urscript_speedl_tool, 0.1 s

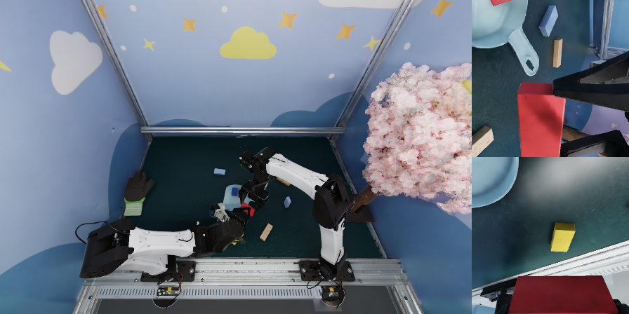R 61 731 347, -27 89 -37, 81 0 -58, 59. L 47 726 311, 54 42 73, 23 -91 35, 45. Camera 869, 1 77 64, 100 -1 0

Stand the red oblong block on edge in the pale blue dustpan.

speedl(in_tool([-0.004, 0.000, 0.002, 0.00, 0.00, 0.00]), a=5) # right
rq_move(123) # right
speedl(in_tool([0.163, 0.070, 0.022, 0.45, 0.16, -0.12]), a=5) # left
rq_move(133) # left
